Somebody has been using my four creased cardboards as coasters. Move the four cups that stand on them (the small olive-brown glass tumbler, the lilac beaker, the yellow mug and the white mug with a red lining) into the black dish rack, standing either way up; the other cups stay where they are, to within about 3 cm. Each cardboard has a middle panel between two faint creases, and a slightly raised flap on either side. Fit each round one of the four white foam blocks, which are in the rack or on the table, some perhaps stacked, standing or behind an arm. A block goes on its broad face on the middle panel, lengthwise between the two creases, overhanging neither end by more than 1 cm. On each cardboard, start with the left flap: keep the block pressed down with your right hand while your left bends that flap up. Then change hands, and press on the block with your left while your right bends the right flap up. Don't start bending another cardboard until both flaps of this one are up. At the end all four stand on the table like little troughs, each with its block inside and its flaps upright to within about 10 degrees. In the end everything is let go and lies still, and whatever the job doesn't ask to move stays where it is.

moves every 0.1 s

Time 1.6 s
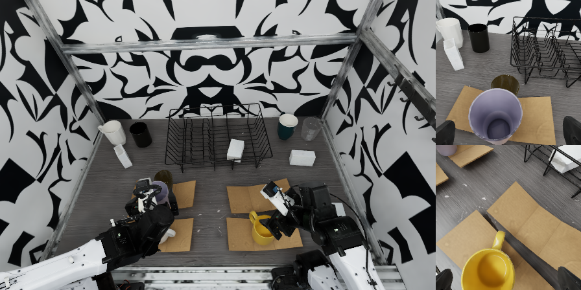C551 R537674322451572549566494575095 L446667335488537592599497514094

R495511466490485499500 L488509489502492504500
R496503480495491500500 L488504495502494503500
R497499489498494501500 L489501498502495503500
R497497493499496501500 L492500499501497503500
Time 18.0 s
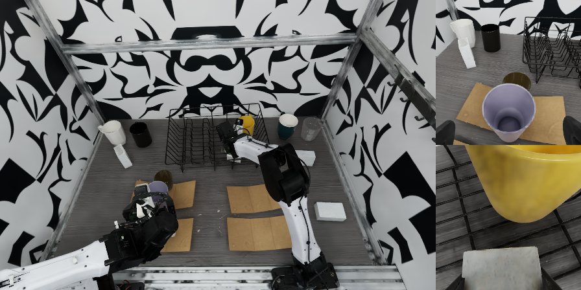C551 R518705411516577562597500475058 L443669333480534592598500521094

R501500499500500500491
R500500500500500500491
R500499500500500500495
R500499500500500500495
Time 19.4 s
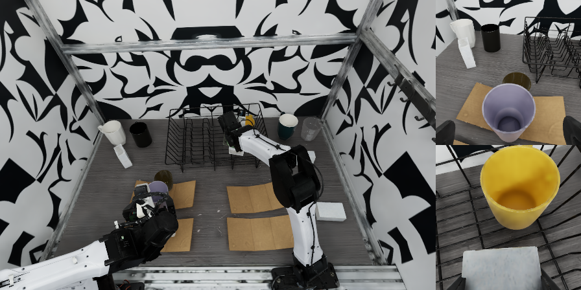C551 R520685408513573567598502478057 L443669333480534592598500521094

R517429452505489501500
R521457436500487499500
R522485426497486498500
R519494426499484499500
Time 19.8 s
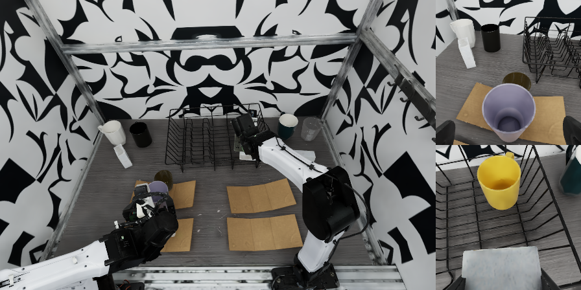C551 R528674388507574567599500489057 L443669333480534592598500521094

R514509431500483500500
R508518439503481502500
R504534453503482503500
R503546462503484503500
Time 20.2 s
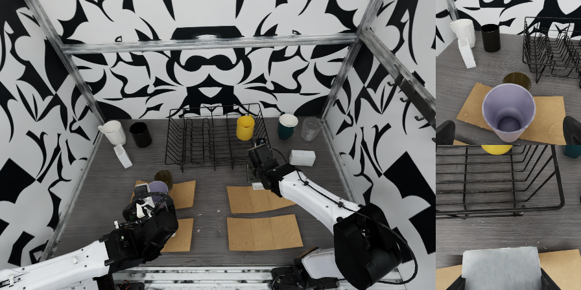C551 R535687364499579562600497505057 L443669333480534592598500521094

R502549477504489503500
R501546487505493503500
R496527501508495505500
R493514511509497506500
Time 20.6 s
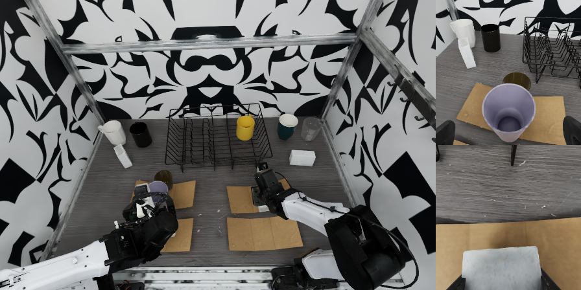C551 R539707354496582557599496512057 L443669333480534592598500521094

R491499515509498506500
R490491515509498505500
R491488512507499504500
R493490509506499504500
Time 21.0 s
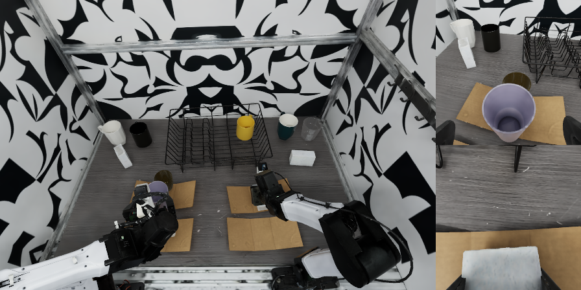C551 R538708356494579561599498513057 L443669333480534592598500521094

R494492506504499503500
R494493506504499503500
R495494504503499502500
R496495503
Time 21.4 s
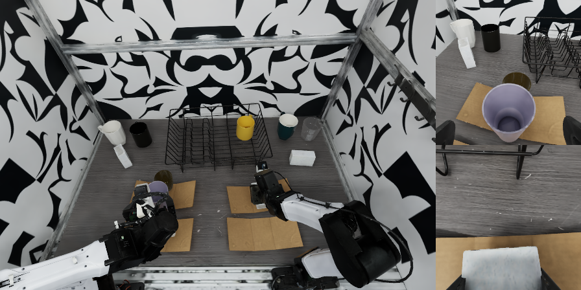C551 R538707357493578563599499513057 L443669333480534592598500521094

R498497502
R499498501
R500498500
hold
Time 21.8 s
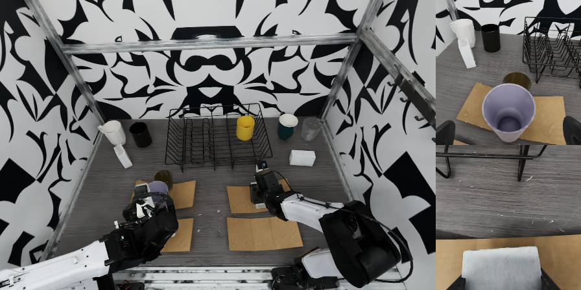C551 R537706358492577563599500513057 L443669333480534592598500521094

hold
R500505500
R500512501
R500516501
R500518500
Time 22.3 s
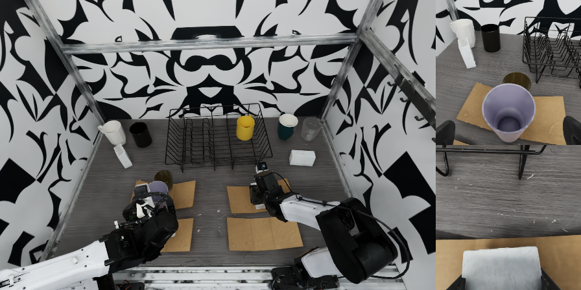C551 R537709358492577563599500513057 L443669333480534592598500521094

R500512500
R500506501
R500504502
R500504500
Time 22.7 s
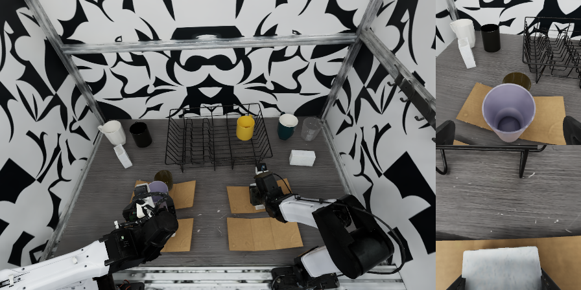C551 R537710358491576564599500513057 L443669333480534592598500521094

R500505499
R501505498
R501504499
R501503499
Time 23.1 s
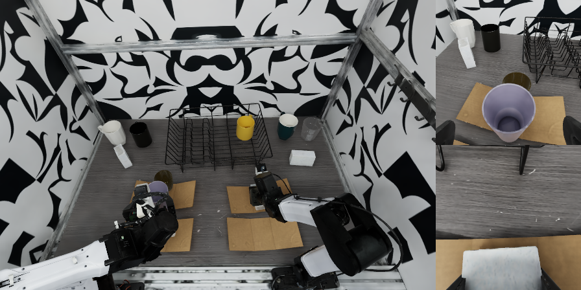C551 R537711358492577563599500513057 L443669333480534592598500521094

hold
hold
hold
R500500500500500500522 L499509505
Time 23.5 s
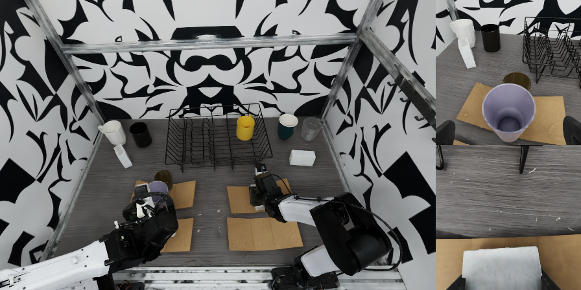C551 R537711358492577563599500513061 L443669333480534592598500521094

R500500500500500500522 L499519509
R500500500500500500514 L498533514
L497544518
R500485499502500501500 L498540523
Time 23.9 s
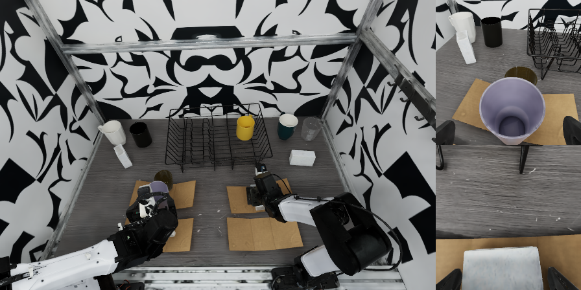C551 R537711358492577563599500513078 L441677336478535591597502523094

R499470498504500502500 L500532526
R499463494504499501500 L501525528503502496500
R500462491502498501500 L502523529503503496500
R497463486498492498517 L502518523503503497500
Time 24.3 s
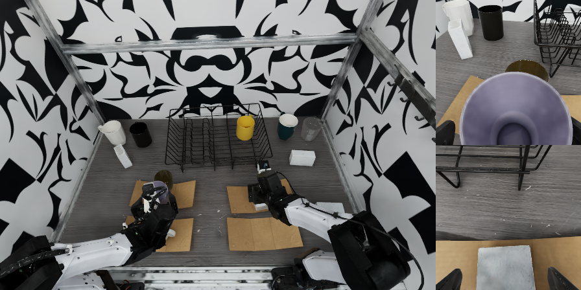C551 R537701357489573567599501514082 L439689345476536590597503524094

R494460483496485495517 L503513518503503497500
R493445481494477493509 L503505511503503497500
R494433479492471491500 L502503505502503498500
R496436478490467490500 L500503501
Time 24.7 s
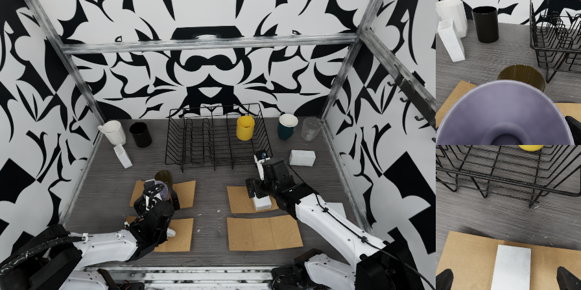C551 R534680356479573565594497534094 L440690349479534592598499522094

R500447475488465489500 L498505499
R502479470485470489500 L497506499
R501501468483476491500 L496507498
R500513472486484493500 L497506499499500501492
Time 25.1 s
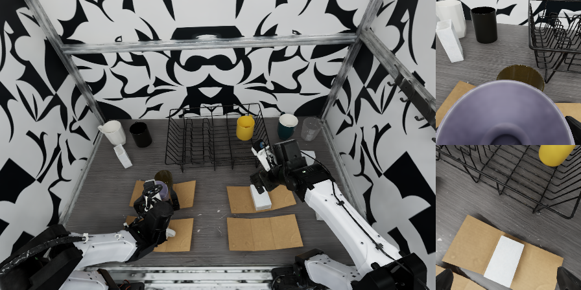C551 R535671352472580552582492557094 L440690349480534592598499521093

R500509479490490497500 L498505499499500501492
R500500488495495499500 L499502500499500500484
R500496493497497500500 L499501500500500500484
R500495495 L499500500500500500484
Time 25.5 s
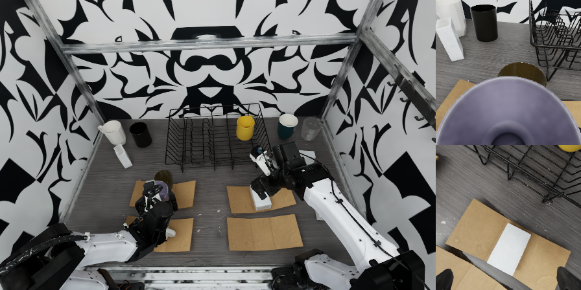C551 R535673349471584546578493562094 L440691349480534592598500521083

R499494496 L500500499500500500492
R499494497 L500500499500500500492
R500496498 L500500500500500500492
R500499498
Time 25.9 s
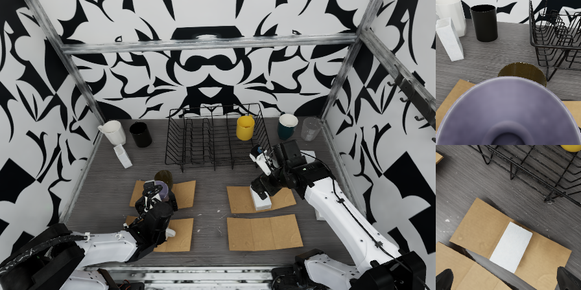C551 R535672348470585544578494563094 L440691349480534592598500521083

hold
hold
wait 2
L500485501501499499490
L501470502503499498490
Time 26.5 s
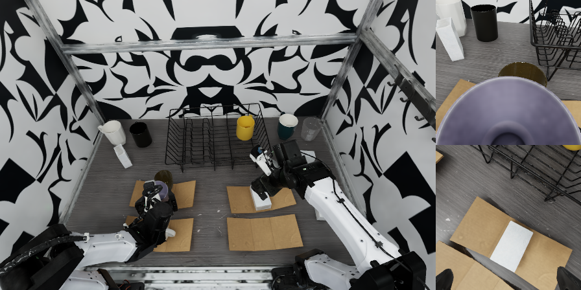C551 R535672348470585544578495563094 L439691348480534592598500521083

L508459500503500497490
L516452499504502497490
L531448503502505499490
L541447508500507501490
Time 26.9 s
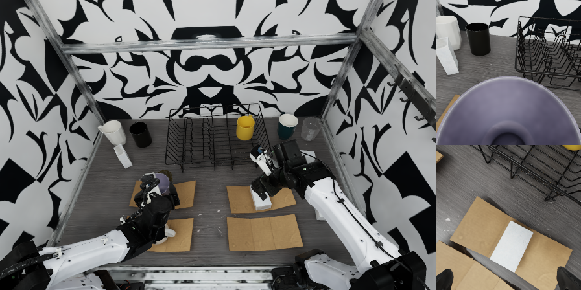C551 R535672348470585544578495563094 L446676349486531594598495517083

L550446520500508502490
L554450528500509502490
L558462535498511504490
L561466539498512504490
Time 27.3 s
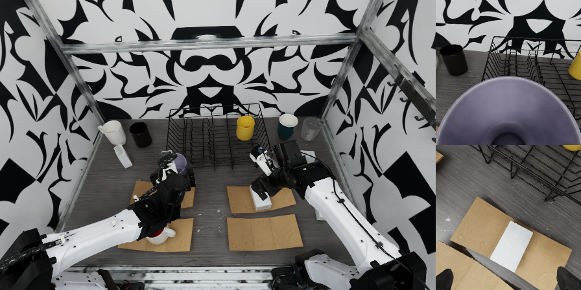C551 R535672348470585544578494563094 L463660360494530595600495508083

L562466543499513502490
L562466545500513501490
L558471550501513501490
L555475554501513501490
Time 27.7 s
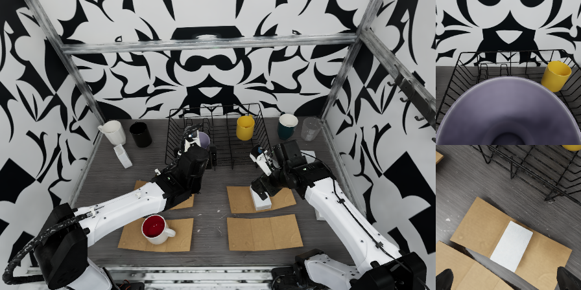C551 R535672348470585544578494563094 L482651376505530595600495496083

L551484560501514501490
L548490563501515501490
L540501567502515501490
L534511569502515501490
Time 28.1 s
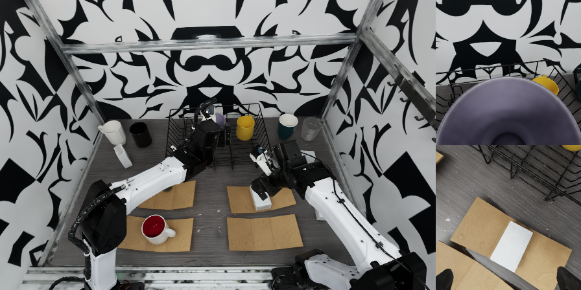C551 R535672348470585544578494563094 L495651398515529594599496485083

L524522568502515501490
L518527566503515501490
L513535563502515501490
L512538562502515501490
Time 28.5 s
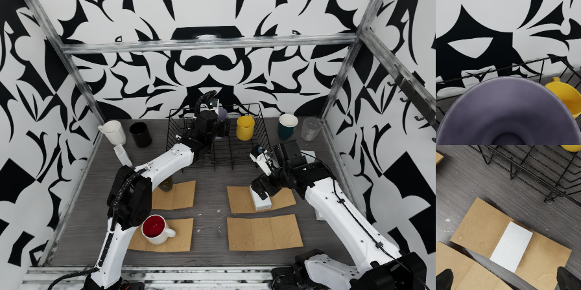C551 R535672348470584545578494563094 L496666420524532592597499475083

L512537553501514501490
L512536542500512501490
L512525524499513501490
L512515511500514500490
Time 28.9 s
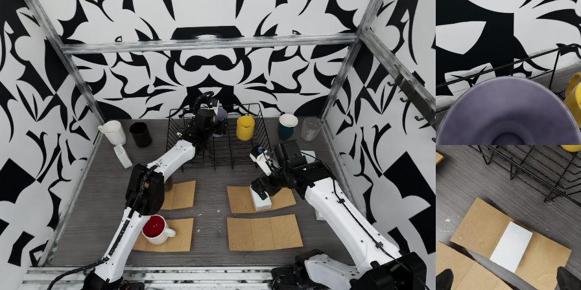C551 R535672348470584545578494563094 L497681434532535588594500466083

L511509502501512500490
L509506501503508499490
L508503502503505498490
L507503502503503498490
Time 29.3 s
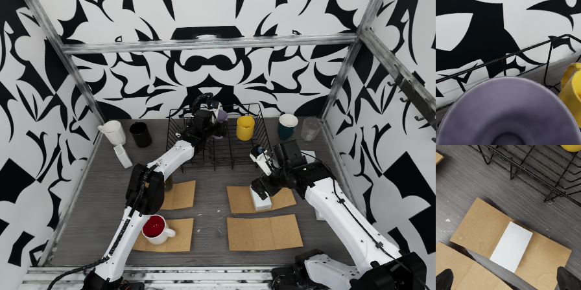C551 R535672348470584545578494563094 L498683434538536585591500459083

L505502502503502498490
L504500503503502498490
L504499503503501498490
L504498503503501498490
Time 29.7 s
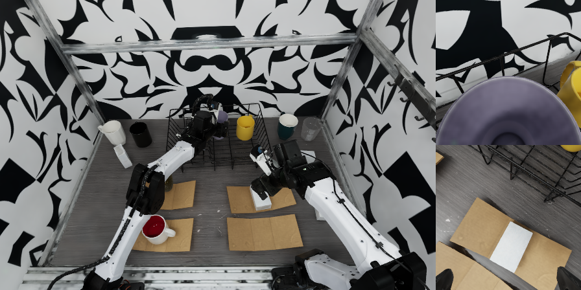C551 R535672348470584545578494563094 L498684434539536585591500459083

L503498503
L503497502
L502496501
L501496501
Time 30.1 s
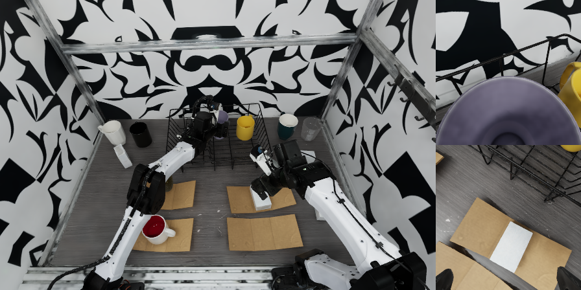C551 R535672348470584545578494563094 L499685435539534585591500458083

L501496501
L501496500
L500497500
L500497499
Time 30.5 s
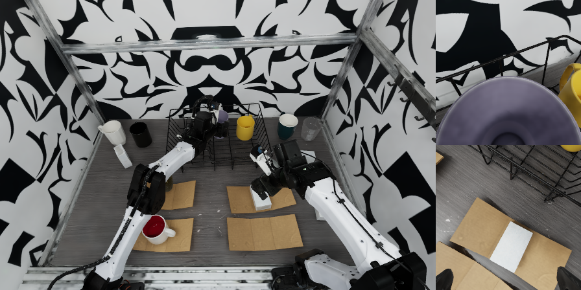C551 R535672348470584545578494563094 L499684435540534585591500458083

L500498500
L500498500
L500498500
L500498500
L500498500
L500498500
L500498500
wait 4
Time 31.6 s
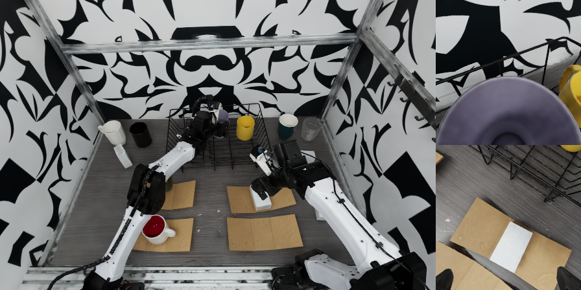C551 R535672348470584545578494563094 L499684435540533586591500458083

L500501499499500501514
L500501499499500501513
L500500499500500500510
L500503499
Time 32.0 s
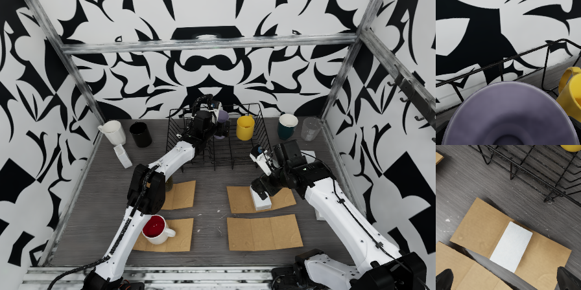C551 R535672348470584545578494563094 L499683435540533586591500458094

L500504499
L500504499
L499503499
L499504499
L497485494502500499500
L495463490506500497500
L491446481507500496500
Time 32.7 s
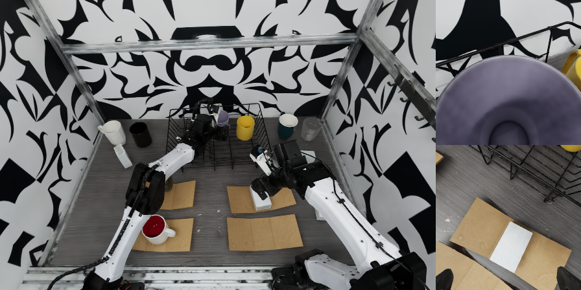C551 R535672348470584545578494563094 L498688432539538584591500458094

L489425476510500495500
R494495501502497501500 L488426478507498495500
R488490501503495501500 L487440483503495497500
R468493496502488500500 L472464476494492499500
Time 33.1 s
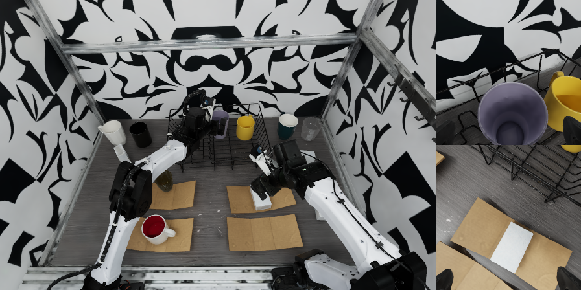C551 R534672347469584544576494564094 L493670426539532586591499459094

R449497490501482499500 L454488463485489503500
R431503485500477497500 L439499451479487505500
R424510483498476496500 L430492449479485504500
R419511483498475495500 L424488450480483504500
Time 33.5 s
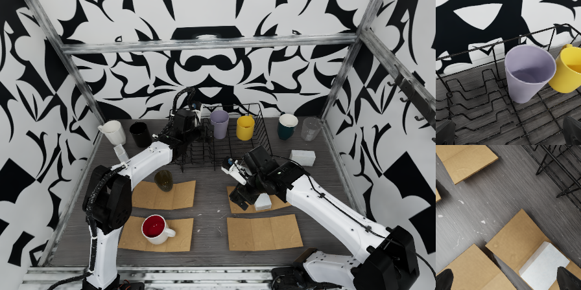C551 R512675339462587532555494583094 L478669410528550582595497469094

R418509483498474495500 L422491448479482505500
R417507483499472496500 L422500445478483506500
R417507482499469496500 L422507441477484506500
R417508479499466495500 L422511440481488505500
